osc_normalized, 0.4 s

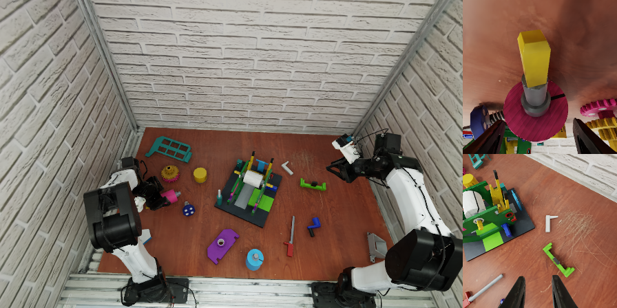R 370 -282 235, 51 48 -71, 64 -76 -6, 29. L 325 342 49, 25 -41 -88, 86 51 1, 71. Camera -111 93 905, 61 -2 -79, 2 -100 4

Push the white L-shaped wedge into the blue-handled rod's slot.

[0.217, 0.082, -0.162, -0.129, 0.156, -0.011, 0.38, 0.055, -0.029, 0.151, 0.044, -0.105, -0.123, -0.55]
